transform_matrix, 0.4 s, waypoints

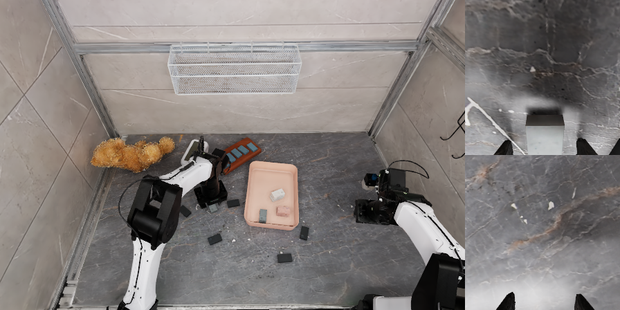R 297 -365 93, 38 -4 -92, -10 -99 0, 44. L 380 130 21, -1 0 -100, 38 -93 -1, 44. Camera -122 55 885, 65 0 -76, -1 -100 -1
right matrix: 0.919 -0.104 0.379 0.297 -0.097 -0.995 -0.039 -0.365 0.381 -0.001 -0.925 0.093; gripper: 0.044
left matrix: 0.926 0.378 -0.013 0.380 0.378 -0.926 0.001 0.130 -0.012 -0.006 -1.000 0.021; gripper: 0.044

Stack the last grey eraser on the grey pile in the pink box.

left matrix: 0.927 0.375 -0.017 0.380 0.375 -0.927 0.003 0.132 -0.014 -0.009 -1.000 0.018
